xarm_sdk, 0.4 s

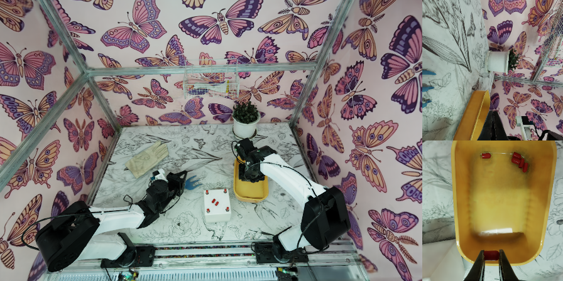R 273 -203 139, 25 -5 -97, -11 -99 3, 17. L 297 84 153, 86 -46 -22, 20 -11 97, 0. Camera -134 -38 874, 65 0 -76, -2 -100 -2
right.set_servo_cartesian([273.1, -202.7, 138.8, 178.4, -14.5, -5.7])
right.set_gripper_position(158)
left.set_servo_cartesian([297.5, 83.5, 152.6, 102.9, -0.1, 62.1])
left.set_gripper_position(0)

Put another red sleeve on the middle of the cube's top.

right.set_servo_cartesian([234.2, -158.5, 158.6, 180.9, -15.7, 16.2])
right.set_gripper_position(129)
left.set_servo_cartesian([297.4, 83.4, 152.7, 102.8, -0.1, 62.1])
